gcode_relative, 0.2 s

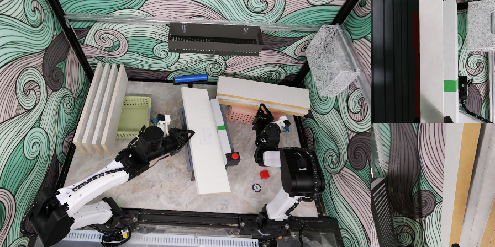R 464 -302 186, 100 -7 -1, -1 0 -100, 29. L 265 11 275, 57 -78 -28, 5 -30 95, 17. Camera -122 28 1000, 51 0 -86, 4 -100 2

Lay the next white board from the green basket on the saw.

T1 G91 G1 X0.0 Y0.0 Z0.0 A0.0 B0.0 C0.0 S29.7
T2 G91 G1 X-1.1 Y-0.9 Z-19.0 A7.9 B2.9 C0.6 S35.8
